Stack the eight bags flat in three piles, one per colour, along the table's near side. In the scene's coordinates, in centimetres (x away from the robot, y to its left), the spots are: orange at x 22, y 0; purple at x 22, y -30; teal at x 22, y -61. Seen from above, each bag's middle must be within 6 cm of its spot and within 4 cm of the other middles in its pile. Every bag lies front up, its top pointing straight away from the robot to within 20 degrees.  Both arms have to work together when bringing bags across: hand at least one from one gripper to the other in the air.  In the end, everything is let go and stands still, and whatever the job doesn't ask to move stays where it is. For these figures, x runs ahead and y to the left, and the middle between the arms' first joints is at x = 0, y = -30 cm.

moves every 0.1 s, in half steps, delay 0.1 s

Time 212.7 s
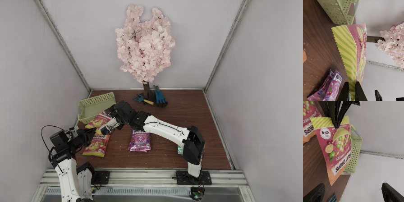C550 R438651348422549539462414532086 L414672341542537583514407534010

R498512495
R501506498
hold
hold
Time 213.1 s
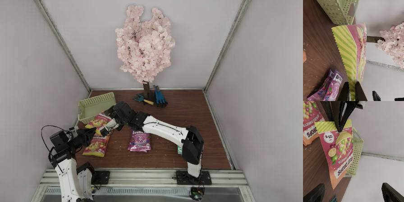C550 R438652347422550538461414533086 L414672341542537583514407534010

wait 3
R505516498506502507500
R509532493512504513500
R502552494518504520500
R491536501526506532500
R488502508529506540500
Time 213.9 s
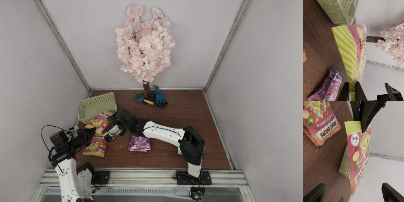C550 R439668345423551537459415533086 L414672341542537583514407534010

R493486508531506541500
R485470516525506534500
R477466519520506525500
R463468528514504519500
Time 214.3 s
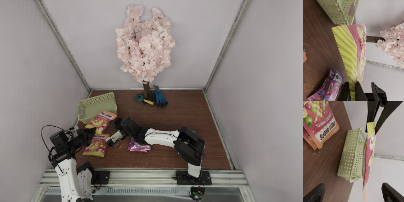C550 R438673345417538542470408525086 L414672341542537583514407534010

R455488531511504511500
R452496533508504507500
R455494531507504505500
R465490527507504505474
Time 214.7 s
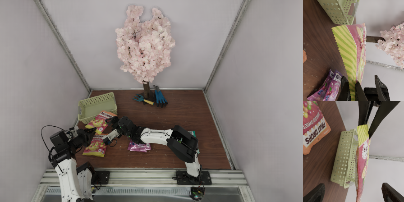C550 R431674348416533543474406523086 L414672341542537583514407534010

R473488524507504505474
R487490516506504502460
R492490514506504502474
R496488511506504502486
